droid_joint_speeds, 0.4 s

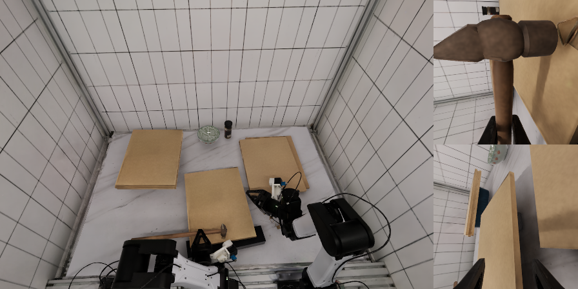R joints 13 100 20 57 -35 58, 332 -134 72, 61 72 -33, 5 -45 -89, 55. L joints -90 112 56 -67 -74 -34, 161 62 104, 96 13 -23, -23 -2 -97, 15. Camera -113 1 919, 65 1 -76, 2 -100 0

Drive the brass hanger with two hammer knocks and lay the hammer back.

[0.00, 0.00, 0.00, 0.00, 0.00, 0.00, 0.39, 0.25, -0.63, -0.14, 0.45, 0.57, 0.90, 1.00]
